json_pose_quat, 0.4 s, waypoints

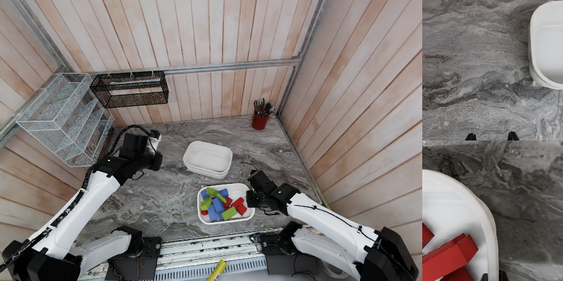R 172 -183 61, 32 20 -93, 9 -98 -18, 6. L 307 219 215, 65 -13 -75, -29 -95 -9, 24. Camera -88 -21 805, 63 1 -78, -1 -100 -3
{"right": {"position": [0.172, -0.183, 0.061], "rotation": [0.098, -0.981, -0.029, -0.166], "gripper": 0.006}, "left": {"position": [0.307, 0.219, 0.215], "rotation": [0.011, 0.923, -0.154, 0.351], "gripper": 0.024}}

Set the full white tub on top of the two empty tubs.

{"right": {"position": [0.177, -0.178, 0.145], "rotation": [0.107, -0.980, -0.012, -0.166], "gripper": 0.000}, "left": {"gripper": 0.025}}
